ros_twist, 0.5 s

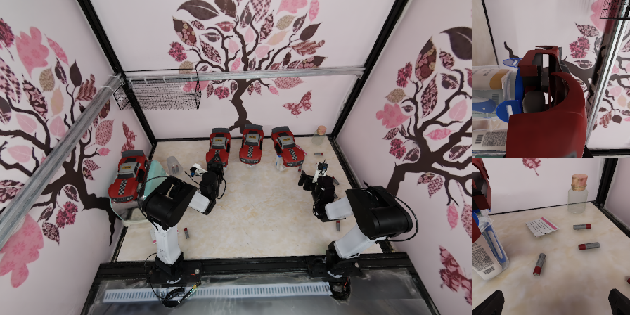R 374 -315 107, 94 -17 -28, -19 -98 -4, 92. L 437 138 174, 99 -10 2, -2 1 100, 37. Camera -150 49 860, 65 0 -76, -3 -100 -3

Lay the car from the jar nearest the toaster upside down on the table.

right_twist: {linear: {x: 0.000, y: 0.000, z: 0.000}, angular: {x: 0.00, y: 0.00, z: 0.00}}
right_gripper: {position: 0.092}
left_twist: {linear: {x: 0.000, y: 0.000, z: 0.052}, angular: {x: 0.01, y: 0.03, z: 0.01}}
left_gripper: {position: 0.000}
